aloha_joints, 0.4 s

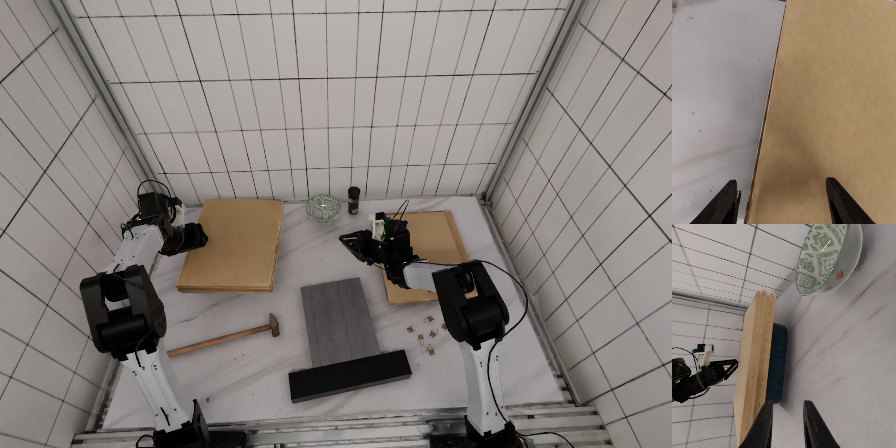R joints 21 128 76 32 -35 63, 510 -14 112, 52 80 -28, 9 -38 -92, 24. L joints 18 116 93 -37 14 0, 491 418 122, 54 -9 -84, 18 -96 21, 60. Camera -113 1 919, 65 1 -76, 2 -100 0
[0.309, 2.029, 1.629, -0.649, 0.243, -0.006, 0.65, 0.358, 2.228, 1.324, 0.561, -0.612, 1.097, 0.26]

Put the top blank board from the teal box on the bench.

[0.309, 2.029, 1.629, -0.649, 0.243, -0.006, 0.65, 0.456, 2.342, 1.441, 0.657, -0.567, 1.260, 0.26]
